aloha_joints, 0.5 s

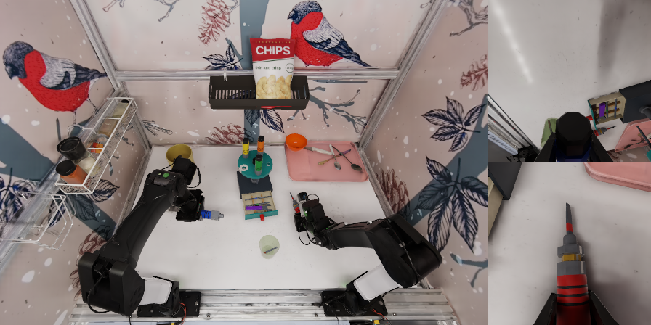R joints 27 89 24 19 11 8, 321 -180 15, 69 13 -71, 24 -97 5, 27. L joints -14 77 72 -74 14 -96, 241 208 177, 11 -26 -96, 98 -12 14, 26. Camera -131 57 885, 65 0 -76, 0 -100 0
[-0.237, 1.346, 1.259, -1.296, 0.241, -1.684, 0.31, 0.480, 1.551, 0.425, 0.329, 0.199, 0.135, 0.33]

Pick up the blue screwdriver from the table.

[-0.237, 1.346, 1.259, -1.296, 0.241, -1.684, 0.00, 0.475, 1.542, 0.419, 0.329, 0.163, 0.126, 0.57]
